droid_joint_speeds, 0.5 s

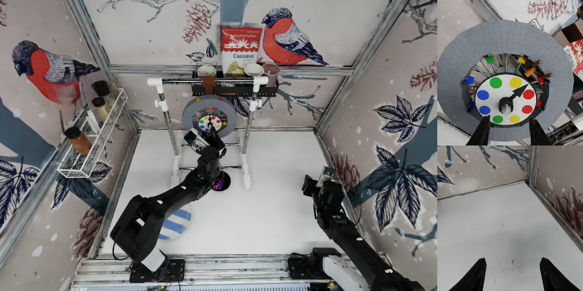R joints -1 52 20 9 13 9, 316 -348 155, 89 -24 -39, -28 -96 -7, 58. L joints -37 92 59 38 -40 -43, 444 110 323, 100 7 7, 0 -69 72, 39. Camera -93 87 894, 63 -2 -77, -1 -100 1

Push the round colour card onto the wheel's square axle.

[0.00, 0.00, 0.00, 0.00, 0.00, 0.00, 0.40, 0.07, 0.12, 0.18, -0.11, 0.06, -0.03, 0.61]
